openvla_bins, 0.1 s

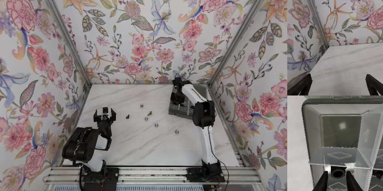R 254 59 1043, -3 53 85, 96 25 -12, 32. L -271 105 886, -29 -70 65, 94 -6 35, 95. Camera 890, 0 -64 -77

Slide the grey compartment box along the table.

128 125 123 128 128 128 83 128 128 128 128 128 128 255
